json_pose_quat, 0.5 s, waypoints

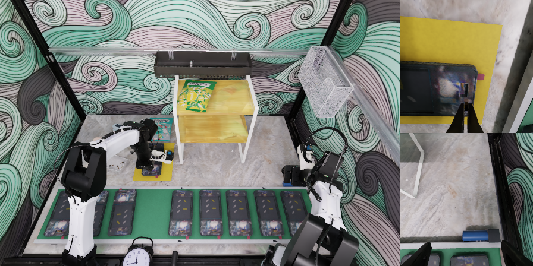R 314 -433 142, 69 1 -72, 0 -100 -1, 90. L 383 153 44, -5 -6 -100, -100 -7 5, 4. Camera -130 -60 887, 65 -1 -76, 0 -100 1
{"right": {"position": [0.314, -0.433, 0.142], "rotation": [0.006, -0.929, 0.003, -0.371], "gripper": 0.090}, "left": {"position": [0.383, 0.153, 0.044], "rotation": [0.039, 0.731, -0.682, 0.004], "gripper": 0.004}}

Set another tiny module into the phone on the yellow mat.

{"right": {"position": [0.315, -0.432, 0.143], "rotation": [0.007, -0.928, 0.005, -0.373], "gripper": 0.089}, "left": {"position": [0.389, 0.149, 0.040], "rotation": [0.038, 0.709, -0.703, 0.031], "gripper": 0.001}}
